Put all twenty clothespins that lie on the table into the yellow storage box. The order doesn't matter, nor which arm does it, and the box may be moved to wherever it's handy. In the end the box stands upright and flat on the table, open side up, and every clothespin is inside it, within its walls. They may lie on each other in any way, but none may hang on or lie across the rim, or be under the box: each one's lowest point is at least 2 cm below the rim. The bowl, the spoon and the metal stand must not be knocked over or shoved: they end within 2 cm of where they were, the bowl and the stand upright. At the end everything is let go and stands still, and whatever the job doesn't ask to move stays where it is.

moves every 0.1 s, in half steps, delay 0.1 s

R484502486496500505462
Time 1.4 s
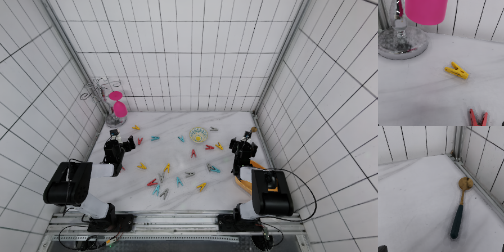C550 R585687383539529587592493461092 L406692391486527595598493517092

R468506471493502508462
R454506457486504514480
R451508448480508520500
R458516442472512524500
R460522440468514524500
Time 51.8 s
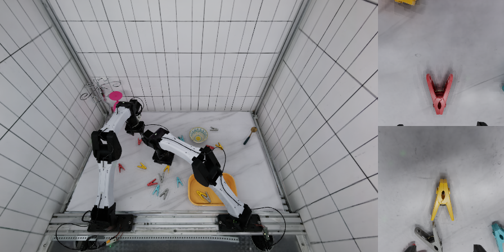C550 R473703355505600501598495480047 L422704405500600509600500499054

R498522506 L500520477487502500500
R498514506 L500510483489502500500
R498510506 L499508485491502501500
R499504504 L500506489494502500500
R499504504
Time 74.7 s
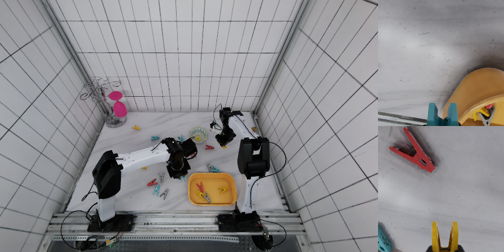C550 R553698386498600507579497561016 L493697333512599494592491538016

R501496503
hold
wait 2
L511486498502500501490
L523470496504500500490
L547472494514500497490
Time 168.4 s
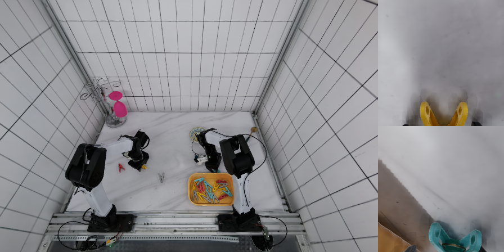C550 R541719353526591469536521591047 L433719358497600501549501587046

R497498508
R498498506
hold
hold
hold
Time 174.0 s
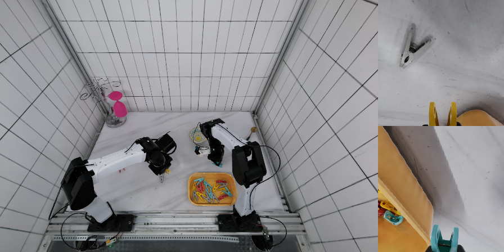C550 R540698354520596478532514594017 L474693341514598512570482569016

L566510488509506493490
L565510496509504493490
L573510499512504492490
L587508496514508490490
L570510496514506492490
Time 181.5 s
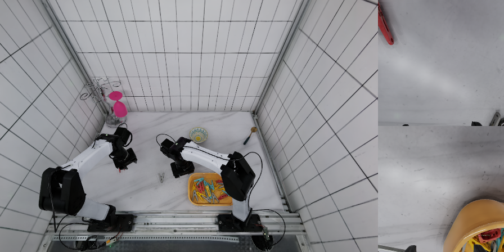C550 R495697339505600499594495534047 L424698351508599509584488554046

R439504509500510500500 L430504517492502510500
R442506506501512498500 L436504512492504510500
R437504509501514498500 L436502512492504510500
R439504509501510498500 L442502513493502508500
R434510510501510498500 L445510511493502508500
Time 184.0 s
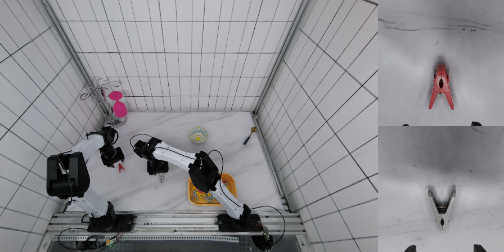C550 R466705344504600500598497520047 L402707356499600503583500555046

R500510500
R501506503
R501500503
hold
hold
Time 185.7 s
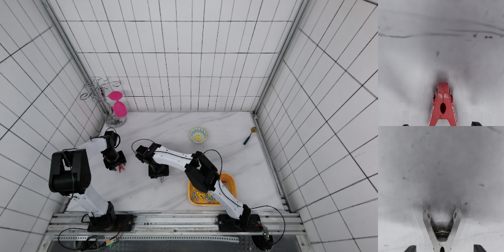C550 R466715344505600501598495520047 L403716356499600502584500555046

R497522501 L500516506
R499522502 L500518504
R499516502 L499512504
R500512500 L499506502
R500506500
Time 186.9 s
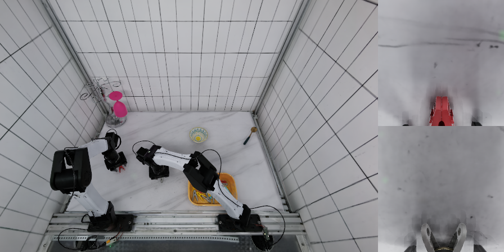C550 R466718344505600501598495520047 L402719356499600503584500555046

hold
hold
R500500500500500500460 L500500500500500500460
R500500500500500500460 L500500500500500500460
R500500500500500500474 L500500500500500500474
R500500500500500500485 L500500500500500500485
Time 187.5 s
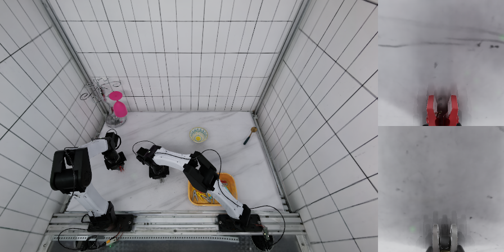C550 R466718344505600501598495520016 L402719356499600503584500555016

R500500500500500500485 L500500500500500500485
R500500500500500500485 L500500500500500500485
R500482500 L500482500
R500466500 L500464500
R503432499 L512434496500502500490
R504402500502502501490 L523404496502504501490
R529390491504506501490 L548390490504508501490
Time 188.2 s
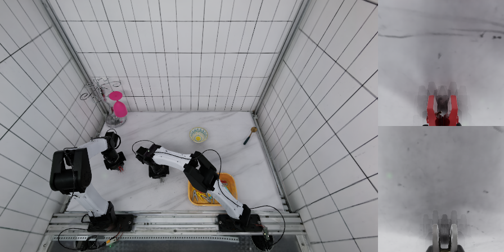C550 R466716344505600500598495520016 L403716355499600501584500555016

R555384484506508502490 L570392479502510501490
R569394481506508502490 L573416470498508499490
R563402485508508503490 L561434467
R536432494507504505490 L534456476
R523458500 L518468485
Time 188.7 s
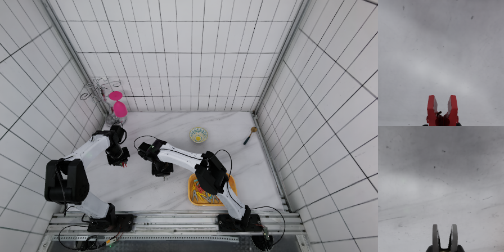C550 R474701340505600502598494518016 L414701353498600503588500548016

R514474503 L508476495
R511474504 L506478500
R509472505 L507478505
R509472505 L507478505
R507472505 L507480505
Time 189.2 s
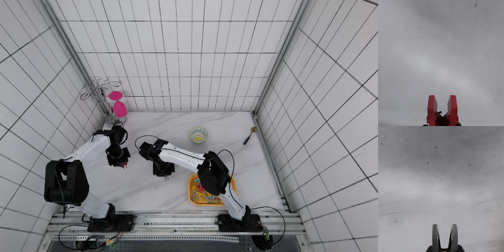C550 R475700340506600502598494517016 L415699351498600501587501550016

R506476502 L504488501
R502486501 L502496501
hold
hold
R497504501
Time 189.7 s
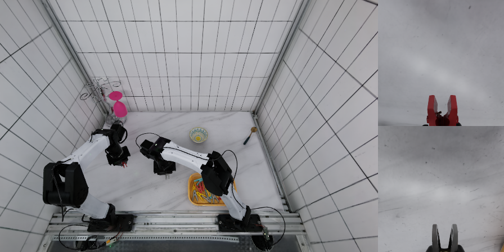C550 R476696340504600504599495516016 L415697351498600503586500550016

R497504501
R497504501
R497504501
R497504501
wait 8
R517496495498502499490
R534488489498504499490
R561488478500508500490
R579482470501512503490
R585472467504514508490
R551472483507512511490
R551482485505512510490
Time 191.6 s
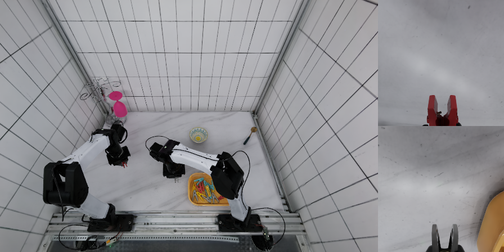C550 R491696335508600501599492510016 L415697352499600503586500550016

R556492480504512508490
R577496471502514505490
R555488478504510506490
R545486482505510508490
R547492483504510506490
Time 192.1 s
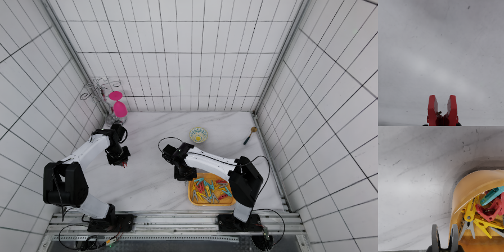C550 R502696331507600501600493504016 L415697352499600503586500550016

R564500477503512503490 L515488493
R569496474503512503490 L533478487
R572494473504512506490 L558476477502500501490
R574496472504514506490 L570476466
R581498470502514505490 L575482458503494503490
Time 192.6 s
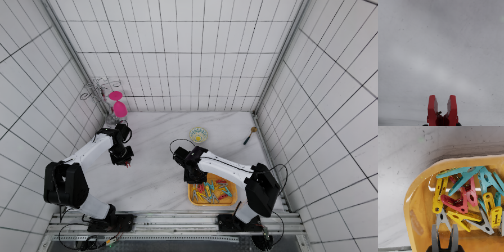C550 R514696327506600502600494497016 L422696351499600503588499547016

R581500470503514503490 L574488455503490503490
R585502467501514503490 L572494454502488505490
R562502472500508500490 L544500463500486506490
R565504469498508499490 L542502462500486506490
R569506468498506499490 L546502462502486507490
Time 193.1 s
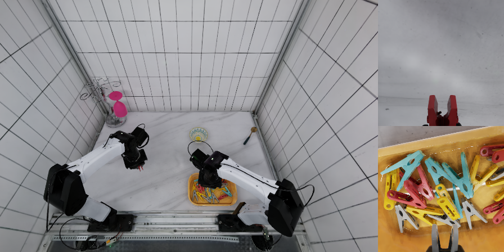C550 R529695323503600503599497486016 L439693345500600506589497546016

R580508463498506499490 L551502461502488507490
R575514466498506499490 L554502463502488507490
R564526466498504499490 L547502471504486508490
R542554473496504499490 L555502473504486508490
R522576480498504499490 L564500472505488508490
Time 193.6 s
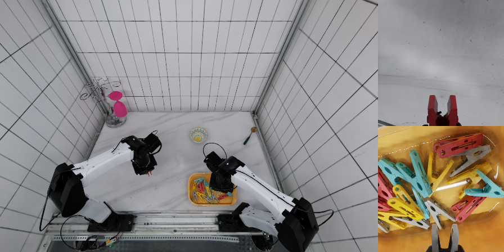C550 R544699317504600502597496476016 L454694337498600507588498547016

R507588492499506502490 L570498473505488508490
R497564503505506504490 L546498481505488508490
R490552509506506507490 L536500483505486508490
R490544511508506507490 L532500482505486508490
R493536506504504506517 L549500478505488508490
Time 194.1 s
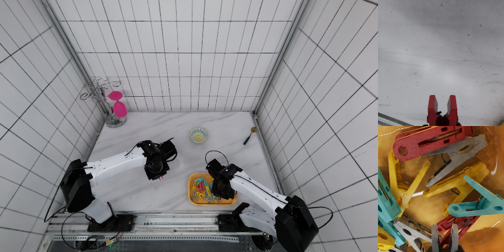C550 R545710315506600500596495474016 L466693333497600509587498549016

R497528501503502503517 L562500470505490508490
R499518502504502501515 L557500472505490508490
R501512498 L533500480503490510490
R501510498 L510500489503490510490
R503488499 L513500488505490510490
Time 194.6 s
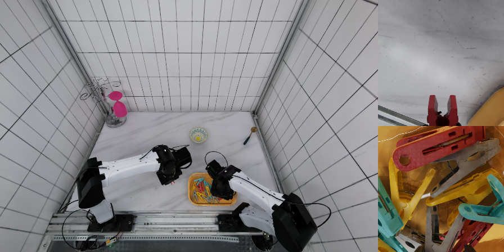C550 R545713316505600501596496473033 L481693328497599510586497550016

R503464499 L528502483505492510490
R518440503 L537502480505494510490
R535422509504500501500 L535502479505494510490
R547424505 L523502483505494510490
R561434497498492495508 L525500484505494510490
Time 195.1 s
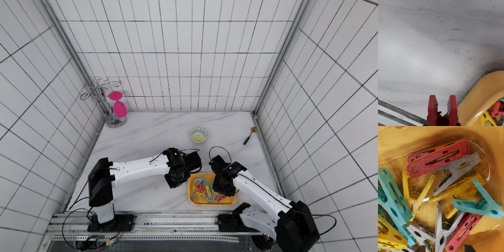C550 R547705319502600505595499469033 L490693325496599512586497552016

R568440495496488494508 L530502481504494512490
R553456494496488494505 L520502486504494512490
R549468495500484496500 L521504482504494512490
R548478497500482496500 L522502480504494512490
R558484504501488496500 L538502478506494513490
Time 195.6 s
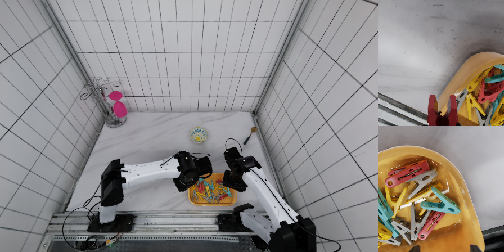C550 R559696321505600504594497467041 L501693321496599513585497553016

R558486511503486497500 L543504475506494513490
R549490512505484498500 L537516475506494513490
R543490512504484500500 L529522479505492515490
R534490513504484500500 L512540485505492515490
R529490515506486500500 L500556494505494515490
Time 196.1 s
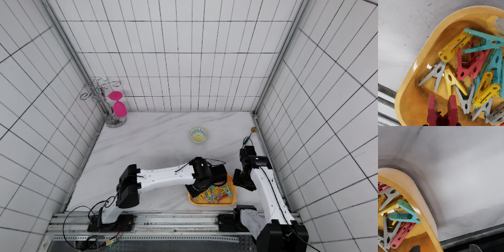C550 R569695322506600503594495466041 L513695316495599514585496553016

R522492517506486500500 L485570499508494514490
R518492515508488501500 L484580503508494512490
R513490516508488501500 L488578504507496509490
R513490516508490501500 L492572505506498507490
R511490517508492501500 L493550506507498505517
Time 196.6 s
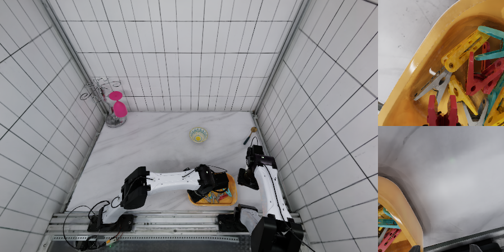C550 R575695323507600504595495469041 L513706315490598515584500555016

R511490517506492500500 L492532505507498505517
R511490517508492501500 L490518505507498505514
R512490515508494501500 L486514503506498507500
R508490514508494501500 L482490502504498508500
R501490513506494502500 L480464501503500510500
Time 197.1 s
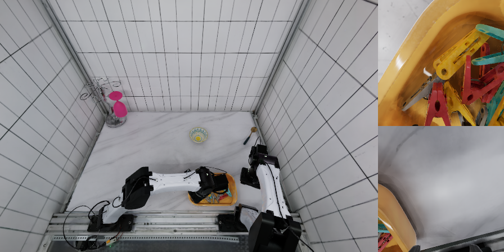C550 R578695324507600504595494470041 L514710315492598517583497556031

R498490512506494502500 L477436500502500507500
R497492509506494502500 L476412502
R495492509506496502500 L470412502
R495492509508496503500 L440426506499502502509
R495492509506496502500 L416440509498502499509
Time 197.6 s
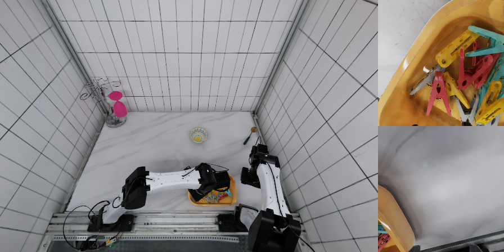C550 R578695324507600504596494471041 L514701315491598517583498556033

R495492507506498502500 L394458510497504497505
R496494505 L402468517496502492500
L412482519496504488500
L446488512495504490500
L447490510496506488500
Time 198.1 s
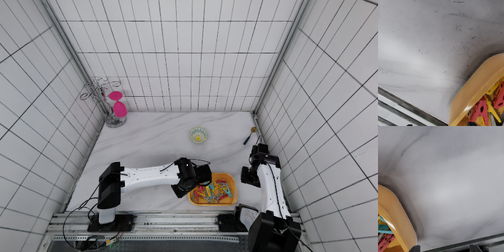C550 R578694325507600507596496472041 L493696318491599515583499556040

L441492510494506487500
L416494509493506489500
L441486510495504490500
L445486510496506488500
L440494507496508488500
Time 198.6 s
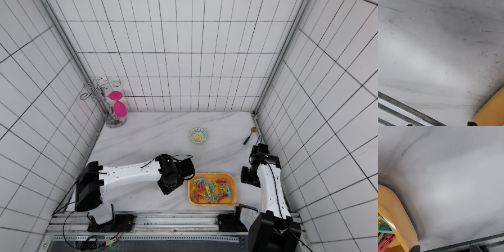C550 R578694325507600507596496472041 L481695320497599512583495555040

L428498505495506492500
L436492506496506492500
L454490504497508490500
L459496502496508492500
L461498501496506494500
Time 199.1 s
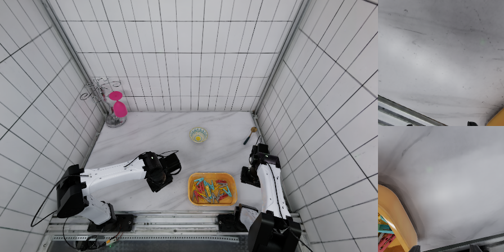C550 R578694325507600507596496472041 L470695322500599510583494555040

L468496499498506495500
L473498498498506495500
L474498497498506495500
L475498499498504495500
L477496498
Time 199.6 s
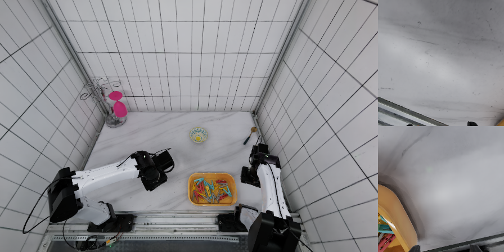C550 R578694325507600507596496472041 L464695323502600509584493554040

L479496499
L478498496
L477498498
L482498496
L487498495
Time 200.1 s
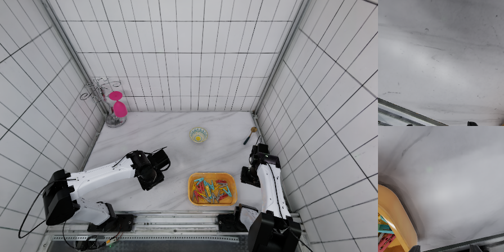C550 R578694325507600507596496472041 L461695323503600509584492554040

L491498495
L491498495
L491498495
L491498495
L493498495
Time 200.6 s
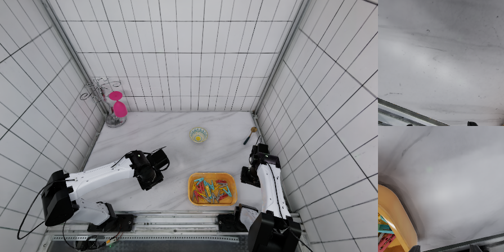C550 R578694325507600507596496472041 L461695323504600509584492553040

L497498497
hold
hold
hold
hold
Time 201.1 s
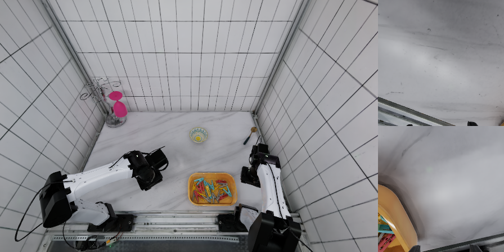C550 R578694325507600507596496472041 L460694323505600508585491553040

hold
hold
hold
hold
hold
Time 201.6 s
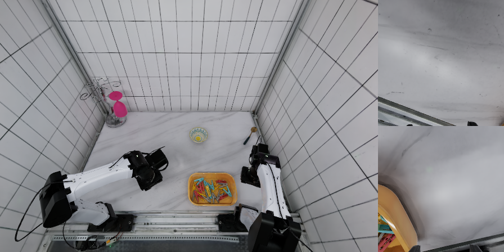C550 R578694325507600507596496472041 L460694323505600508585492553040

hold
hold
hold
hold
hold
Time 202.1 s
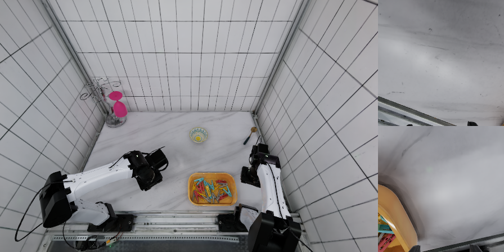C550 R578694325507600507596496472041 L460694323505600508585492553040

done
